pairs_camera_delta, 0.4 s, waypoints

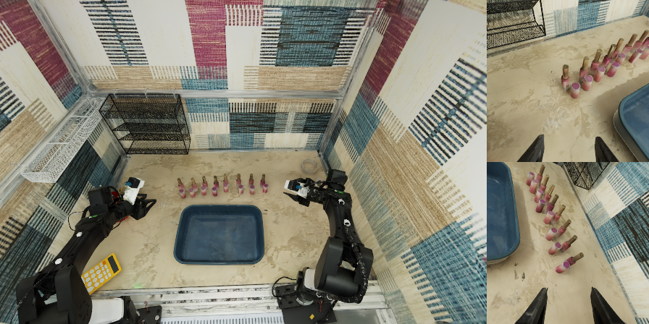R 182 104 850, -72 -13 68, 31 -94 15, 44. L -380 149 851, 43 -18 88, 87 36 -35, 50. Camera 911, 2 -66 -75

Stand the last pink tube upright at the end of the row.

R: position x=+0 y=+0 z=+0 rotation rx=+0.1 ry=+0.0 rz=+0.0 grip=-1 | L: position x=+4 y=-5 z=-14 rotation rx=+1.9 ry=+1.0 rz=+1.9 grip=-1
